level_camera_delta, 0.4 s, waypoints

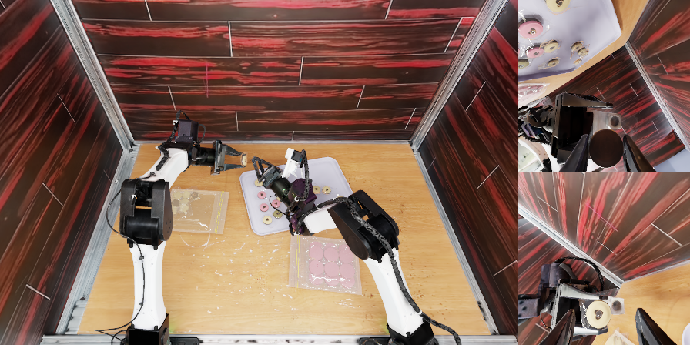R 0 725 623, -64 -21 74, 32 81 50, 53. L -57 729 633, 94 31 14, 5 -53 84, 29. Camera 899, 0 78 63, 100 0 0

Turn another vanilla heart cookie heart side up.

R499502500499499499501 L501505502499500500497
